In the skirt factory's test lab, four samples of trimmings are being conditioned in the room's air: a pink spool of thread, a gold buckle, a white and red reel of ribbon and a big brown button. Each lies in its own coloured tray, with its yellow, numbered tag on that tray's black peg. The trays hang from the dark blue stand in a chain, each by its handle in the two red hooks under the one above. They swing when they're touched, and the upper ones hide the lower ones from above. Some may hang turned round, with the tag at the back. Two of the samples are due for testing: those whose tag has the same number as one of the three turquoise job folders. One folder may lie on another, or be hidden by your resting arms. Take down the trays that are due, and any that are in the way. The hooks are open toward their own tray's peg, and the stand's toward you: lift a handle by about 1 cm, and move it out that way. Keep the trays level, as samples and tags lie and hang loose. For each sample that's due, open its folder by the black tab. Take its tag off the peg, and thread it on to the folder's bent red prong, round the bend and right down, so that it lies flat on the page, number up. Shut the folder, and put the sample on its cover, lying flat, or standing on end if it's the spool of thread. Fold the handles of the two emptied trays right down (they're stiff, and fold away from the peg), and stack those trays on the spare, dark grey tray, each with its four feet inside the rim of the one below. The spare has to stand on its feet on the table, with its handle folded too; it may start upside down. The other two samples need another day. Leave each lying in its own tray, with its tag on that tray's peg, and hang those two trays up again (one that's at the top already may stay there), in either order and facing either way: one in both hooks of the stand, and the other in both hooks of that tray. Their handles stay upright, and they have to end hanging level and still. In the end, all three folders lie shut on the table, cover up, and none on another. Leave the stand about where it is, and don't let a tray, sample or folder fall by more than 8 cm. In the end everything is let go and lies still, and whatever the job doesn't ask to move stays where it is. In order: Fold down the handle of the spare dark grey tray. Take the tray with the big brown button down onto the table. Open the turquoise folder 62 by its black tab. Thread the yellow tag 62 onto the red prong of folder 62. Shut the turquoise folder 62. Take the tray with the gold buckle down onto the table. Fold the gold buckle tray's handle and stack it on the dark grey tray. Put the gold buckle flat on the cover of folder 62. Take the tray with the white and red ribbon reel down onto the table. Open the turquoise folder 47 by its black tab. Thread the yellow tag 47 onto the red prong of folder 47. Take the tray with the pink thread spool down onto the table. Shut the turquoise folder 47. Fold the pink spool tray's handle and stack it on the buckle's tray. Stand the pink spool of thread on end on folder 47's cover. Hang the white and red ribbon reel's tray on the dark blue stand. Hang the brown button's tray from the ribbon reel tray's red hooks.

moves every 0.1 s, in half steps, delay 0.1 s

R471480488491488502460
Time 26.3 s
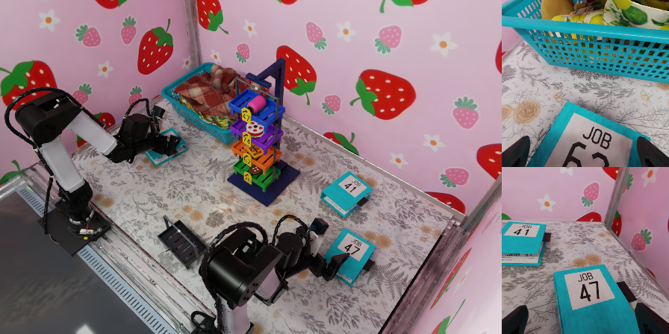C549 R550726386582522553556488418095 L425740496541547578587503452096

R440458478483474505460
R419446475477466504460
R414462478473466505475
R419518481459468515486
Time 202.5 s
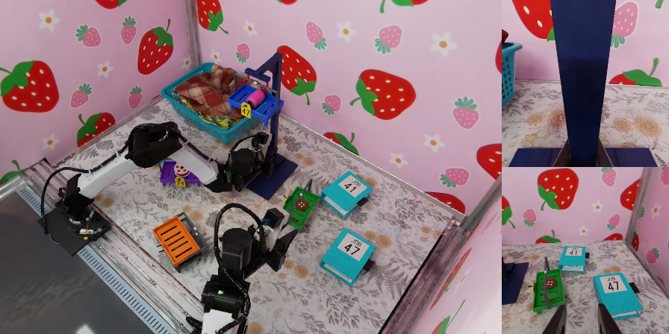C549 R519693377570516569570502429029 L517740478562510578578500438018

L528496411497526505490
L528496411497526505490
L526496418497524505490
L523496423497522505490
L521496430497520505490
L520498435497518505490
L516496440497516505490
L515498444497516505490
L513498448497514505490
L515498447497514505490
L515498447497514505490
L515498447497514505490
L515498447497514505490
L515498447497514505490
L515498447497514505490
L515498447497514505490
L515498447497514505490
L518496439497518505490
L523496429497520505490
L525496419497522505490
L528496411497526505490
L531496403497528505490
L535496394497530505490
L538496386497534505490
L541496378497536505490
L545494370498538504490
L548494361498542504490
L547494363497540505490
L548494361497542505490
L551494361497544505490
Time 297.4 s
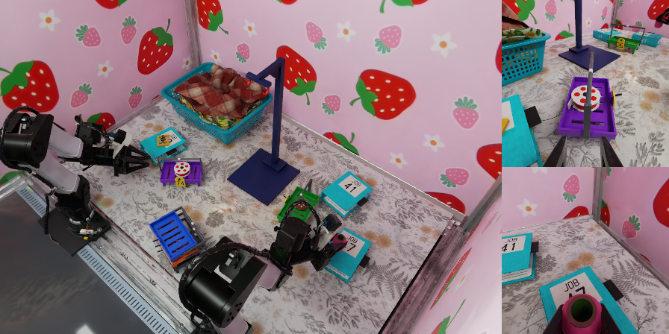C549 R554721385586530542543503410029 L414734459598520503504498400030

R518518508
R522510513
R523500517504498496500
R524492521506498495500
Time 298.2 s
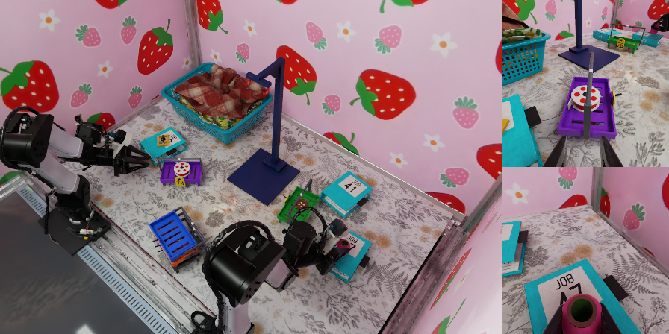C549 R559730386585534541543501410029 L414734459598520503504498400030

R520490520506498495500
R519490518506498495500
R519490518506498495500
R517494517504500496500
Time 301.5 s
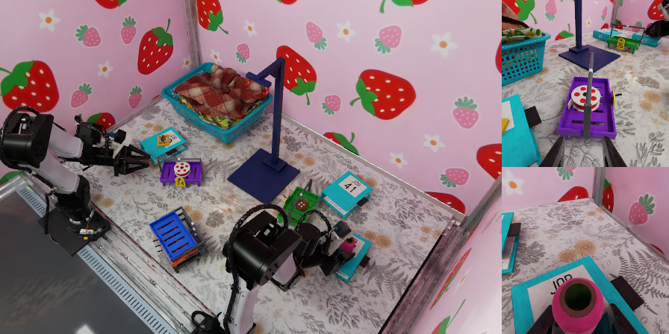C549 R562736388585535540543501410048 L414734459598520503504498400035

R464456484507500493500
R459456483506500495500
R455460479
R451468474
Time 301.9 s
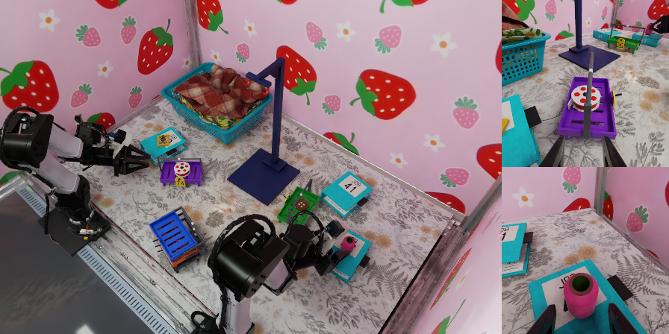C549 R556729386585530543545502411048 L414734459598520503504498400035

R440480486499494501500
R429494499499486501500
R423510515499478501500
R420514528500474500500
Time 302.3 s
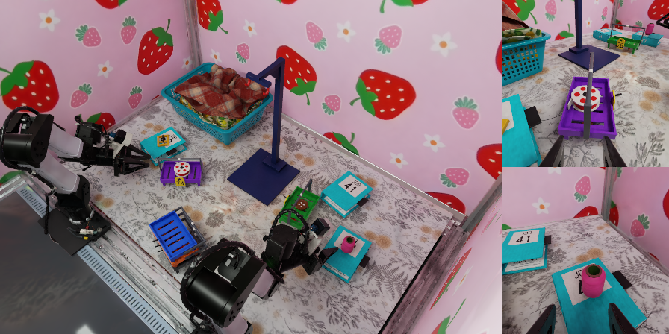C549 R544724386581527551553503415048 L414734459598520503504498400035

R426508534501474499500
R427494538506474495500
R427486541509474492500
R427482541510474491500
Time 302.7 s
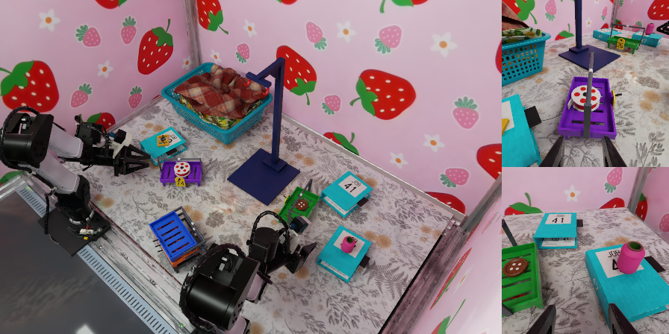C549 R530727392571529564567503426048 L414734459598520503504498400035

R431484537510476491500
R441488530509478492500
R452490527507482493500
R462488520507486493500
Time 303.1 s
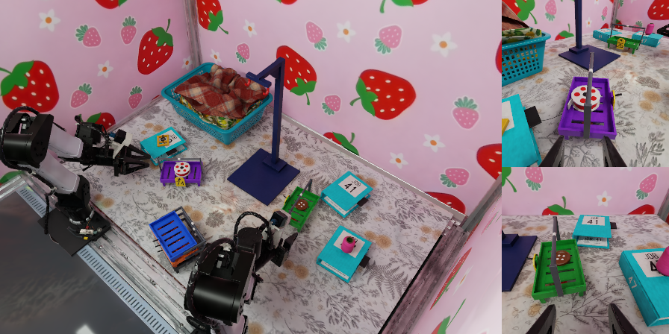C549 R520727397562525574576503435048 L414734459598520503504498400035

R476490516506490495500
R492498515504494496500
R502502517
R503504521
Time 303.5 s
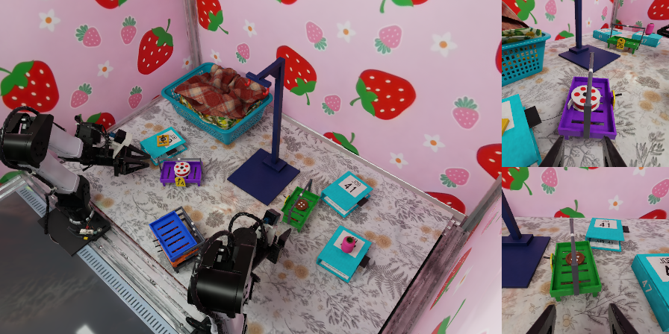C549 R516727399558523578580503440048 L414734459598520503504498400035

R506496524506496498500
R507488529509496495500
R508486530510496496500
R508486530510496496500
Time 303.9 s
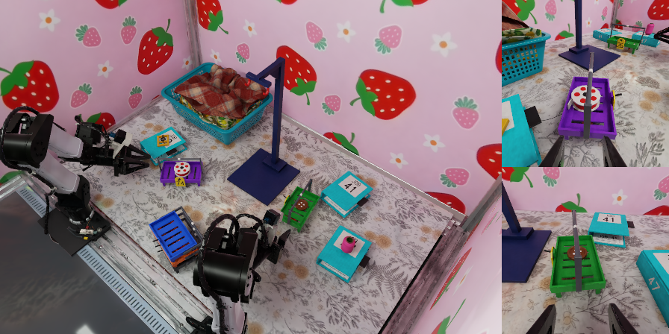C549 R516730401557525579581502441048 L414734459598520503504498400035

R507484526510496496500
R504484520507498496500
R503484516507498496500
R503484513506498498500
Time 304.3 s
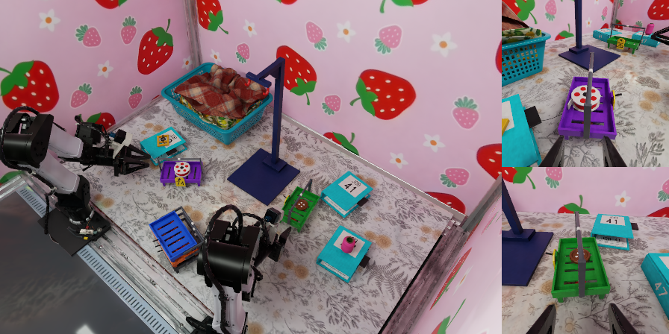C549 R517730403556523580582502442048 L414734459598520503504498400035

R503486513506498498500
R503486513
R504488510
R502494506
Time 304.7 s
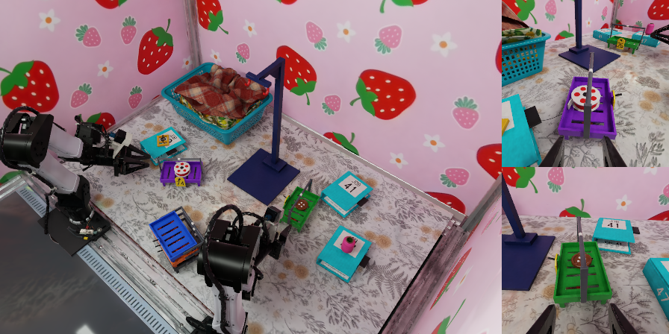C549 R517728404555521581582503443048 L414734459598520503504498400035

hold
hold
hold
hold
